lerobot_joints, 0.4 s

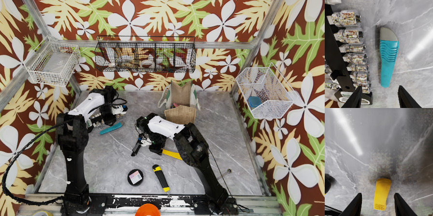R joints 45 128 100 -76 6 -29, 264 -51 33, -11 -26 -96, 96 -27 -4, 45. L joints -9 124 105 -68 -7 52, 427 263 74, 5 12 -99, -87 -49 -10, 50. Camera -120 -56 886, 63 0 -78, 1 -100 0
{"right_j1.pos": 45.3, "right_j2.pos": 128.1, "right_j3.pos": 99.7, "right_j4.pos": -75.6, "right_j5.pos": 5.8, "right_j6.pos": -28.7, "right_grip.pos": 49, "left_j1.pos": -8.7, "left_j2.pos": 124.3, "left_j3.pos": 105.3, "left_j4.pos": -68.4, "left_j5.pos": -7.1, "left_j6.pos": 51.7, "left_grip.pos": 55}

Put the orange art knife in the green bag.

{"right_j1.pos": 45.4, "right_j2.pos": 130.8, "right_j3.pos": 99.4, "right_j4.pos": -72.4, "right_j5.pos": 7.2, "right_j6.pos": -27.3, "right_grip.pos": 50, "left_j1.pos": -8.7, "left_j2.pos": 124.3, "left_j3.pos": 105.3, "left_j4.pos": -68.4, "left_j5.pos": -7.1, "left_j6.pos": 51.7, "left_grip.pos": 56}
